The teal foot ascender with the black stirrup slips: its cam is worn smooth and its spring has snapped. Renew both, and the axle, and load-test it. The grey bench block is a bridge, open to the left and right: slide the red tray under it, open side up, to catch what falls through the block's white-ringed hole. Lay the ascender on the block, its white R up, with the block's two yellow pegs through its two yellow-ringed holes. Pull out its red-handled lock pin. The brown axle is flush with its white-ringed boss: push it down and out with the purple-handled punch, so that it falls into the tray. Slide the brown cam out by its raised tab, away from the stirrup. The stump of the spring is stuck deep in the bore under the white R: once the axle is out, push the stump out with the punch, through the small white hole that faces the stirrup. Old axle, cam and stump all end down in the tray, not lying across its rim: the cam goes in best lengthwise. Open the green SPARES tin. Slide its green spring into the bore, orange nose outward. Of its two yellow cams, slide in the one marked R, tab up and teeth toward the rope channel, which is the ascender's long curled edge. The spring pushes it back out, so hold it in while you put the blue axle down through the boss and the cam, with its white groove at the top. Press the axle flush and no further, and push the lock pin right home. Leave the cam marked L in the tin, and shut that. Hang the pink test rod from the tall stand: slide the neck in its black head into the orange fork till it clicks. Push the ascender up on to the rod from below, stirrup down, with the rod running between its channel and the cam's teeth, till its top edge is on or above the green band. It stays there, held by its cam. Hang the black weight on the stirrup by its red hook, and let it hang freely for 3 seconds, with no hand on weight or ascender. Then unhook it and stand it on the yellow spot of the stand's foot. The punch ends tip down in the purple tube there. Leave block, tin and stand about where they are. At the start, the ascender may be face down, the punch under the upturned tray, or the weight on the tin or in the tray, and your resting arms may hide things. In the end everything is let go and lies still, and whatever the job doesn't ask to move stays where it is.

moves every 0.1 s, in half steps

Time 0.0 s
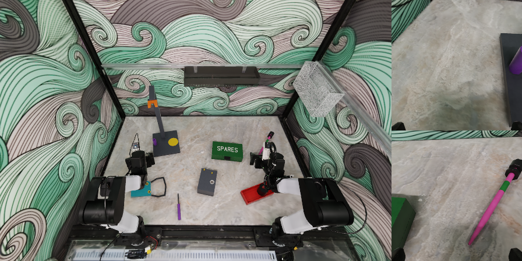C551 R589704374502545589600502497093 L423706374469549581595506532093

R503498495493492495500 L516494494500504500460
R508496491489484491500 L533490489502510499460
R509490486484476488500 L557482480503518497460
R505478490485470486500 L574474472505524496469
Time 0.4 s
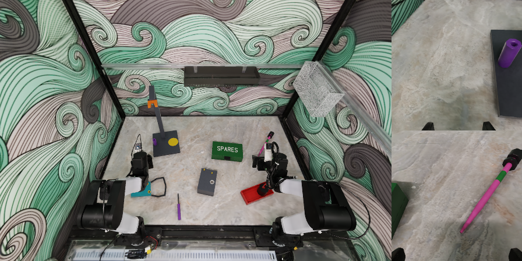C551 R593706371500552586600499501093 L428705371474549583596505527037

R498472494487466488500 L580474470505526496479
R493478492485464486500 L583480470505526496494
R491486487483464486500 L583488467502526496500
R491486484483464486500 L583490464502526496500
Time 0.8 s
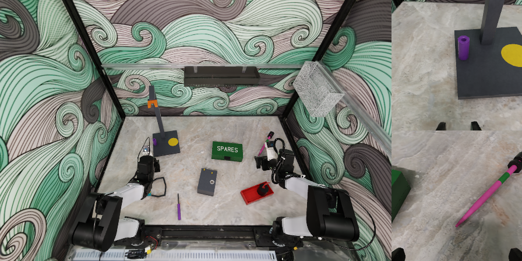C551 R594705370493559580599493514093 L442701367488547587599504512024

R494482484483464486500 L583488464502526496500
R494480484484464488500 L583486464502526496500
R494480484482464489500 L580488464502524496500
R494482481482464489500 L578490464502524496500
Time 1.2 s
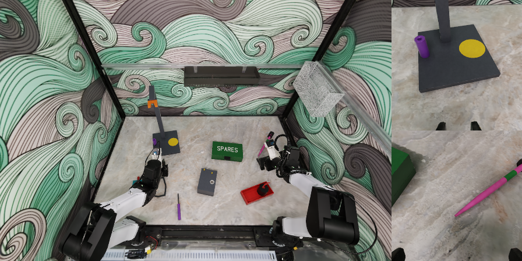C551 R596704368487567573595488528093 L457699362504546589600501495024

R494482478482464489500 L576492463503522497500
R494486478482464489500 L575492464503522497500
R493488477479464489500 L576490465503520497500
R495490476478464490500 L573488468505520496500
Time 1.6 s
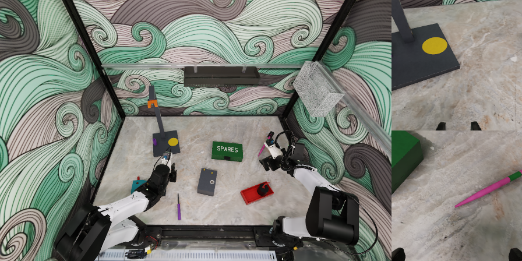C551 R597701366483574565589484542093 L471698355519545587598500479024

R493494474476464491500 L573486468505520496500
R495498470476464491500 L574484470507520496500
R494498468475464493500 L577482473507520496500
R495496470475466493500 L580478476508520493500
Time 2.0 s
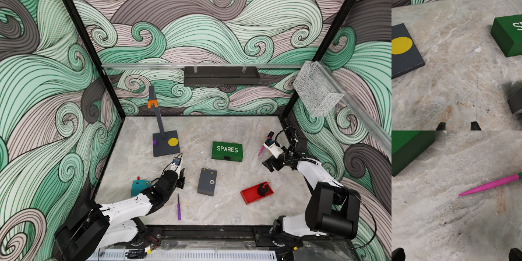C551 R599700363480582554581483556093 L484699348532546583593501464024

R495494470476466491500 L582472479509520492500
R495494467476466491500 L589460483514522488500
R497496466475468493500 L595454484515522487500
R501496465474468491500 L595454484514522485500
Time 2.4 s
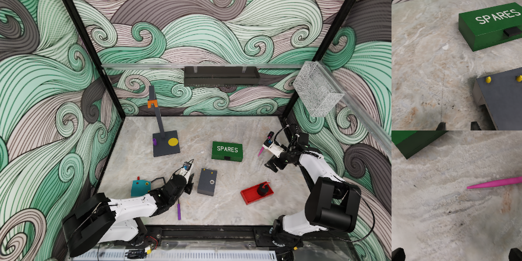C551 R599699361478587543571484569093 L497700343544546578587500451024

R504496465472468490500 L598454481514524485500
R504496462474470488500 L598454481514524485500
R504496462472470490500 L599456480514526485500
R503496460472470490500 L602456477512528487500
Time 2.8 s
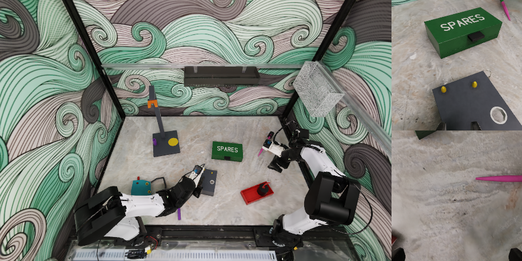C551 R601698359479592532559486579093 L510699338554543572580500440024

R501496462471468488500 L605456474511530485500
R501496459471468488500 L608456472511530485500
R503494458471470488500 L607460470511532485500
R500494457470470489500 L606462469512532487500
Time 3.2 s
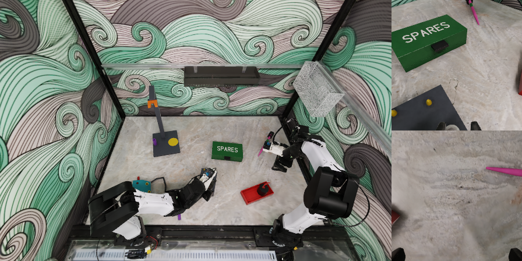C551 R603698357483596520548490587093 L524698333565541564570499429024

R497496460474474491500 L606462466512532487500
R497496463476478494500 L607460465511534485500
R495498464479480497500 L609460463511534485500
R495496473483486499500 L606462463511534485500
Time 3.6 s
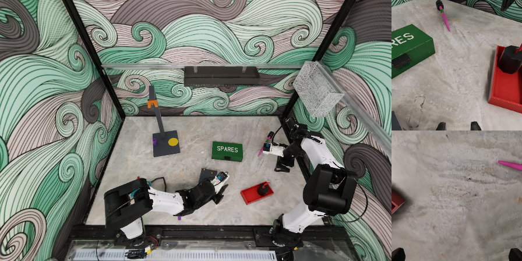C551 R605697355486598513539493592093 L538697328575538554559499419024

R492496478486490502500 L606464460511534485500
R490496479489492502500 L606466460511534485500
R489496481489494502500 L603468460511534485500
R490496482490496504500 L595470462511532485500
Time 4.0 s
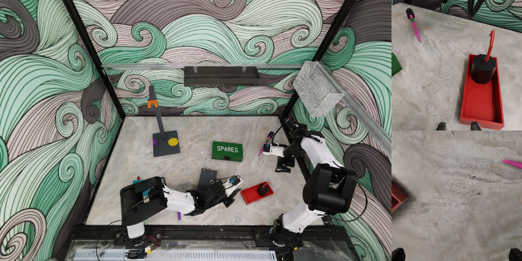C551 R604697354486598510537495593093 L552697323583536543547499412024

R490496485490496504500 L583472464509530486500
R492498488493498504500 L567472470508524488500
R495500491 L559472480508518488500
R496500495 L555474487508514488500
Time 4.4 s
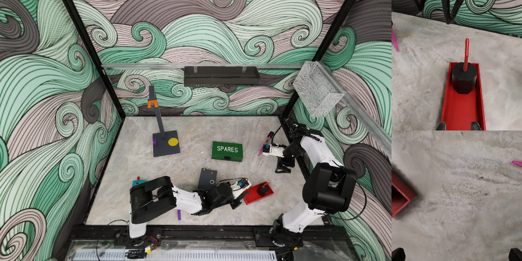C551 R604697352485599507536499593093 L560698320587534536538499408024

L549478492508512488500
L544478493506510489500
L539476493506510489500
L536472492506508489500
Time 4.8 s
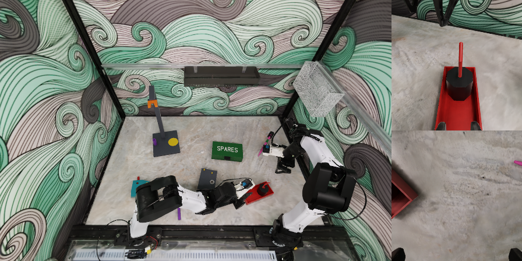C551 R603697352485599506536500593093 L564699320588534534536500407024

L536474495506506489500
L536476498506506489500
L534478499505506490500
L527476498505506490500
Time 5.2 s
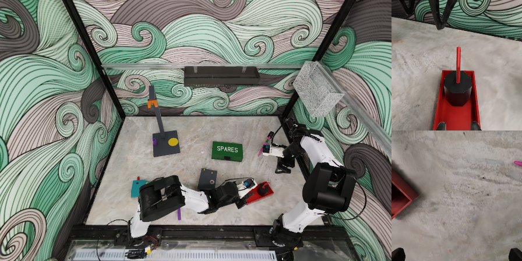C551 R603697352485599506536500593093 L566699321588533533535500406024

L521474497505504490500
L519476497506504492500
L519476497506504492500
L519476497506504492500
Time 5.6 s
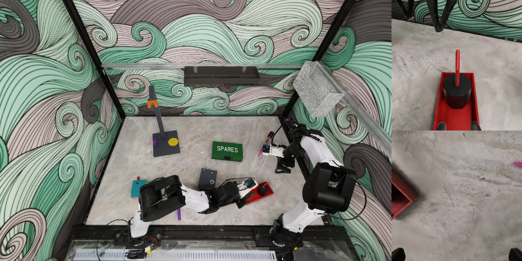C551 R603697352484599506536500593093 L567698321589532533535500406024

L516480497505504493500
L512484495503504495500
L506492495
L503496497
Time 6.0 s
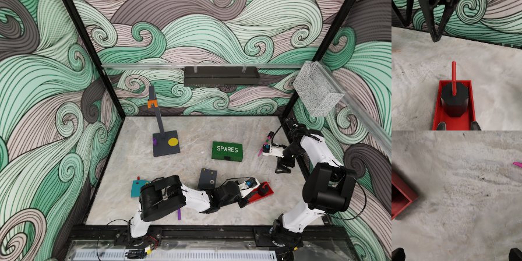C551 R603697352484599506536500593093 L569696320590530532533501406024

L502500499
hold
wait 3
L509502508
L517506514
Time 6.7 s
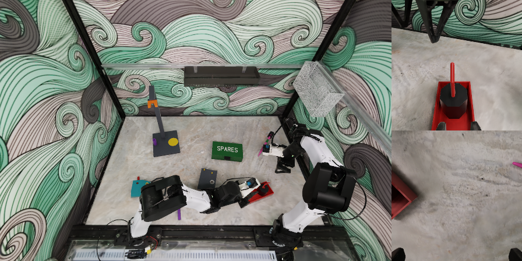C551 R603697352484599507536499593093 L570696320590529531533501405024

L530510522
L533518529
L521516521
L518518521
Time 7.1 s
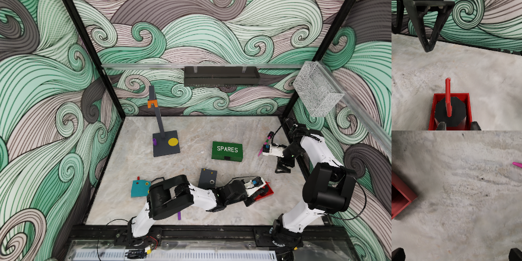C551 R603697352484599507536499593093 L576697322591527530531500405024

L517518522
L518518524
L513522521498496507500
L507526520498496507500
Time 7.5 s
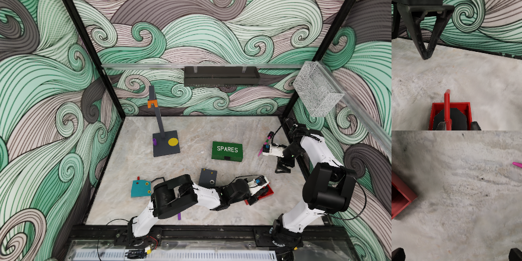C551 R603697352484599507536499593093 L580697323592526530531500405024

L506524519498496507500
L506524519498496507500
L502522517498496507500
L503524516497496508500
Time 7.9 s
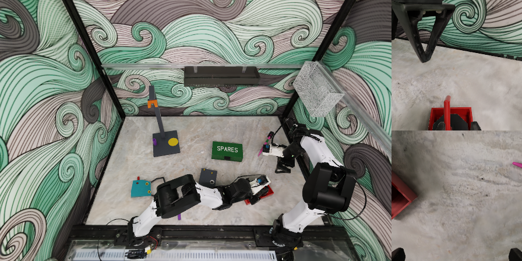C551 R603697352484599507536499593093 L583698324592525530531500405024

L505524517497496508500
L502522517498496507500
L496520514498498507500
L491520514497498508500
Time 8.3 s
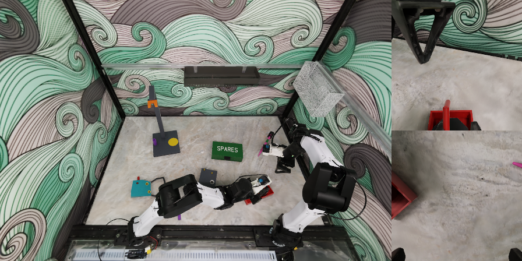C551 R603697352484599507536499593093 L584698325592525531531500405024

L491516514498498507500
L491516514498496507495
L491516514498496507495
L491516511498496507491
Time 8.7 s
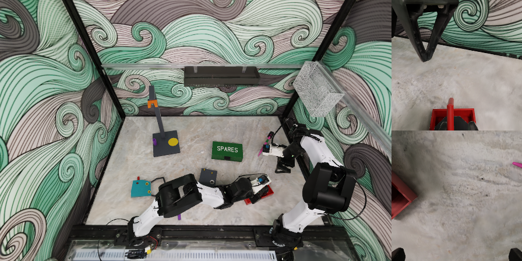C551 R603697352484599507536499593093 L584699326591527531532500405018

L492512507498498507491
L495508504498498504492
L498502501498498501495
L500498500500500500495
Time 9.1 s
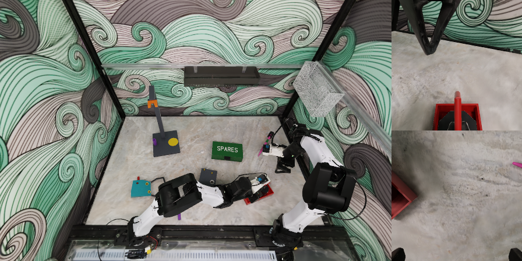C551 R603697352484599507536499593093 L583701327590529531533501405006

L500498497500500500495
L502498496500500500495
L500498497500500500495
hold
L502498499500500500506
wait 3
L500488500
L500478500
L500464500
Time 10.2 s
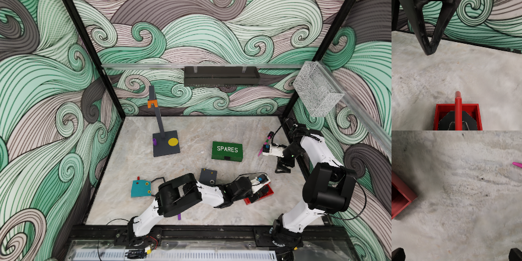C551 R603697352484599507536499593093 L583701327590530531533501406005

L498452501
L497440500
L497428500
L499422498502500493500
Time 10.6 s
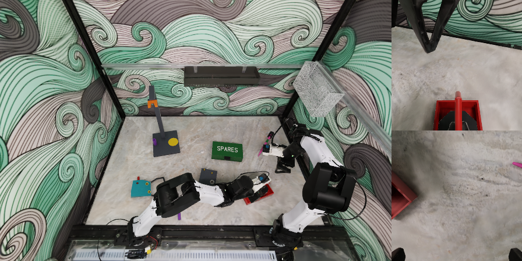C551 R603697352484599507536499593093 L582700327588535531533501406005

L503416500504500489500
L504416502505500485500
L507418502505500482500
L510418502505500482500
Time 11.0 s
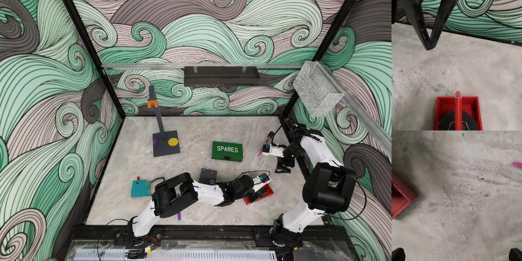C551 R603697352484599507536499593093 L582700326587537531533501406005

L510418502507500481500
L508418503507500481500
L508418503507500481500
L510418502506500479500
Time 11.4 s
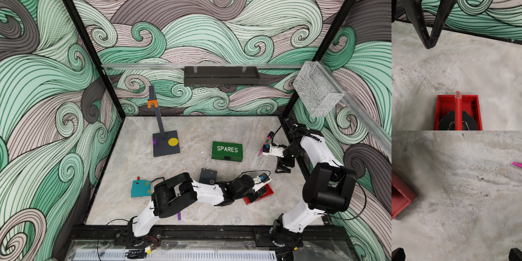C551 R603697352484599507536499593093 L581700326587539530533501406005

L513420502507500478500
L514422504507500475500
L515426505507500475500
L515434505507500478500
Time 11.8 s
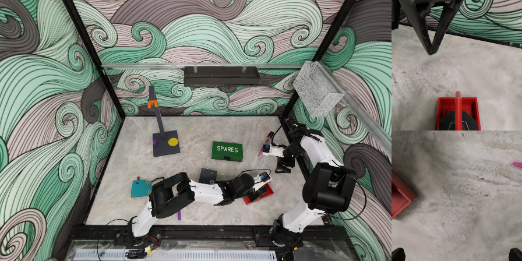C551 R603697352484599507536499593093 L581696326587538531533501406005

L514446504506500479500
L514458504505500482500
L511468504504500486500
L510476502504500489500
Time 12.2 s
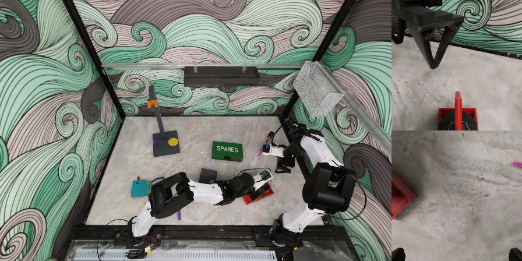C551 R603697352484599507536499593093 L582692326589532531533501406005

L507482502502500493500
L504490502
L504494502
L504494502
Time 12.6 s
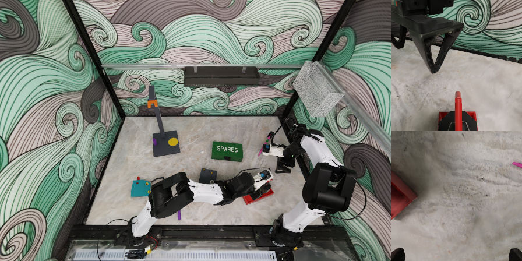C551 R603697352484599507536499593093 L582691327590531531533501406005

L504494502
L503496500
hold
hold
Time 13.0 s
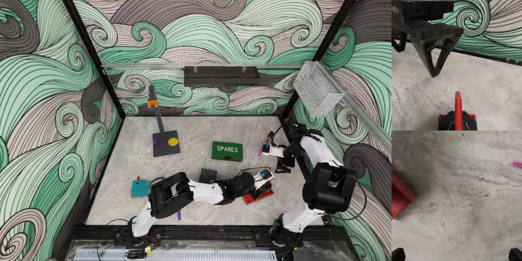C551 R603697352484599507536499593093 L583690327590530531533501406005

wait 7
L486492499
L473482497
L449464494
L429452488
L441466493
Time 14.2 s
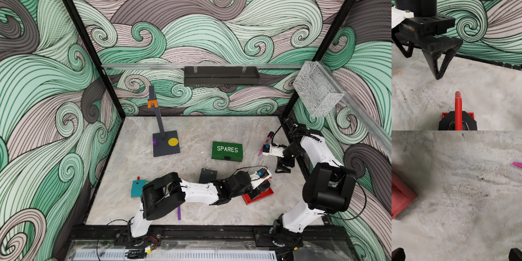C551 R603697352484599507536499593093 L577682325591526532533501406005

R495502488502492499500 L438478514498490504500
R487504479500484497500 L433498530495482510500
R485504473500480497500 L428518534493480514500
R479504460500472497500 L420524546493472517500
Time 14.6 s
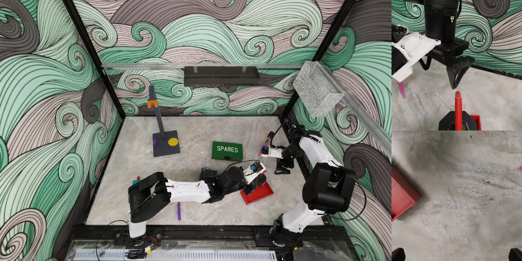C551 R602698351484599505530500595093 L570673328590523537538500408005

R476500454502466496500 L417526554492466515500
R476500452502466496500 L417530554492466515500
R475502450502462496500 L414534557492464515500
R475504447500462494500 L411538559492462515500
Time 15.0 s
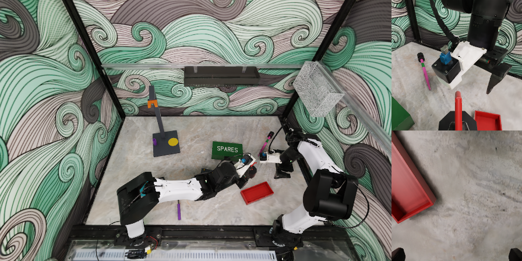C551 R598698345484599504515499599093 L560670336583523550552499414005

R478506448499462496500 L414542554492464515500
R477504446499462496500 L410544555492464515500
R477506443499460496500 L407544558492462515500
R478506442498462494500 L411546554492464515500
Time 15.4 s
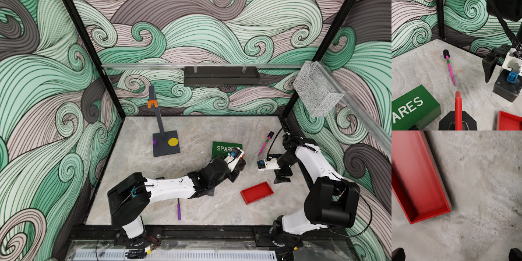C551 R593698339484599502497497600093 L549668345574523563565499424005

R477506440498462494500 L410546555492462515500
R477508440498460494500 L408550556491462514500
R480508441496464495500 L412552551491464514500
R482518446496468495500 L407556552489462515500
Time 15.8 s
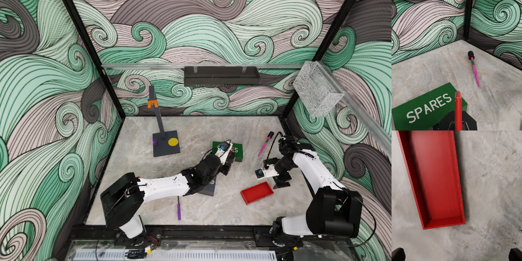C551 R589699333485599501479496598093 L538667353563523574576497436005

R486528454495474494500 L406556553489460515500
R487534458493478495500 L410556549489462515500
R495530473497486497500 L407558549490462516500
R500524484500492497500 L403560550489460515500
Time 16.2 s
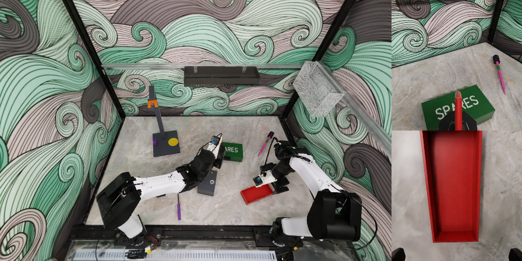C551 R587703328486599496470500595093 L528667362550522583586496449005

R502520490502494496500 L408562546488462516500
R503514492 L403562547488462516500
R502510490 L403564547488460516500
R504508489 L406564542488462516500
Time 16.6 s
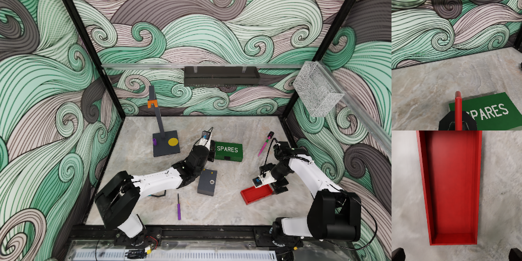C551 R586704329486599497469498595093 L517668371536523591593496464005

R504508486 L404568542486462515500
R504508486 L402570543486460515500
R504508486 L408574541485462516500
R504504489 L406578542483462517500
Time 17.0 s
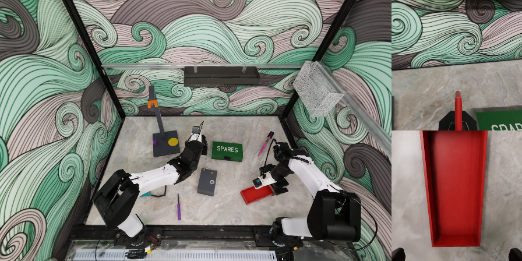C551 R587705328487599496468499595093 L505667378521522595598494480005

R502500493 L408584543483460517500
L415588543483462517500
L415592545480462517500
L415586548482460516500
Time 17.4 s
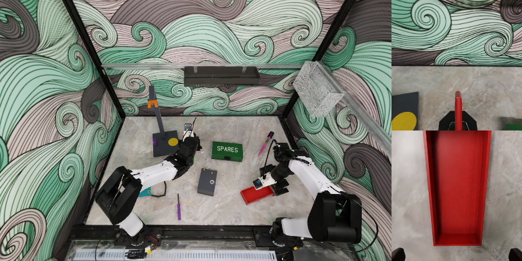C551 R587705327488599497467499595093 L493672385505524597600495496005

L419574547485462513500
L417568548486460512500
L416570550486460512500
L420570546486462512500
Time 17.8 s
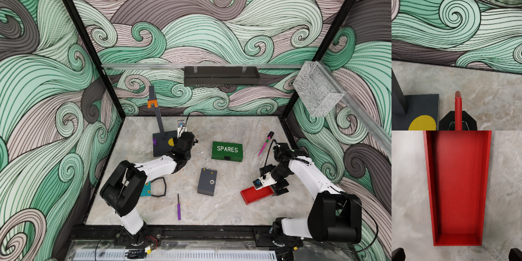C551 R587705327488599497467499595093 L483675394490525596599495512005

L418578543485462510500
L421580537485462510500
L430578532487466509500
L442572522488472511500
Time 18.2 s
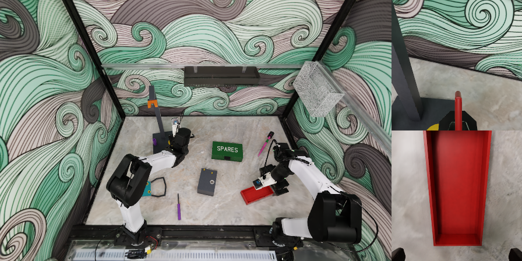C551 R587705327488599497467499595093 L474679401477526594597494525005

L451572514488476511500
L458572510486478512500
L463572509486480512500
L463572506485480510500
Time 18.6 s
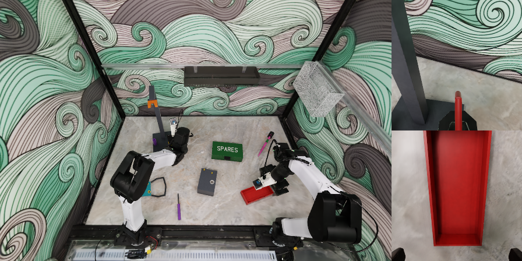C551 R587705327488599497467499595093 L471682403472526593595494530005

L464570502485482510500
L466566501485482510500
L469568498485484513500
L472570495485486513500
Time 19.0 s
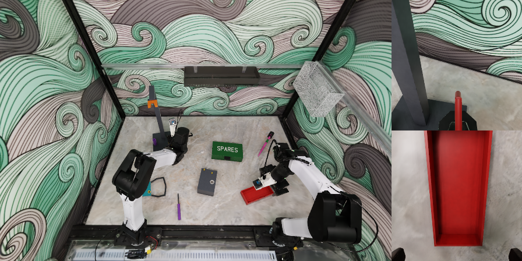C551 R587705327488599497467499595093 L469684405470525592594493533005

L473574494485486513500
L474572491484488512500
L472568490482488513500
L474566488482488513500
